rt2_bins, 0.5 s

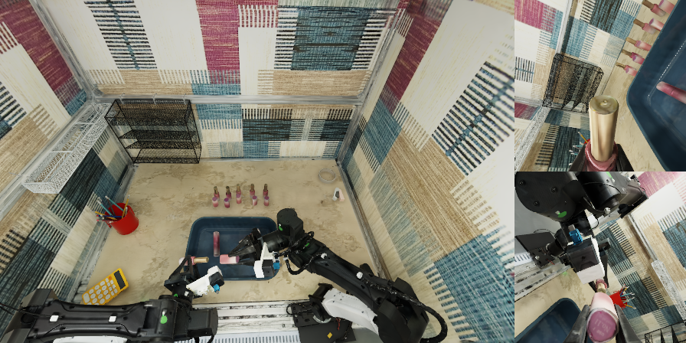R 128 -28 265, -22 97 -6, 58 18 80, 24. L 153 108 214, 97 -11 -20, -22 -32 -92, 24. Camera -116 -48 911, 65 -10 -75, -14 -99 2

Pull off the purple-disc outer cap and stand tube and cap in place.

0 138 123 124 125 144 106 255 138 129 127 120 139 126 255
